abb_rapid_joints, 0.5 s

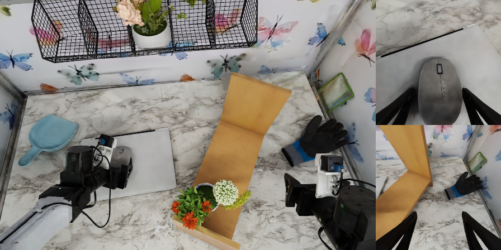R joints 5 44 35 -27 9 5, 278 -306 185, 81 -8 -57, -9 -100 0, 85. L joints -9 106 54 -1 12 7, 424 195 33, 55 -31 -77, -39 -92 9, 89. Camera 151 1 767, 47 -6 -88, -12 -99 0
T_ROB_R: MoveAbsJ [4.5,43.5,35.1,-26.8,8.6,4.8], vmax, fine, tool0;
T_ROB_R: g_MoveTo 84.8;
T_ROB_L: MoveAbsJ [-9.3,105.6,54.1,-0.6,12.4,6.7], vmax, fine, tool0;
T_ROB_L: g_MoveTo 89.5;

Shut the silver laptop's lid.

T_ROB_R: g_MoveTo 84.6;
T_ROB_L: MoveAbsJ [-9.0,96.5,59.1,-16.1,14.5,8.1], vmax, fine, tool0;
T_ROB_L: g_MoveTo 90.0;
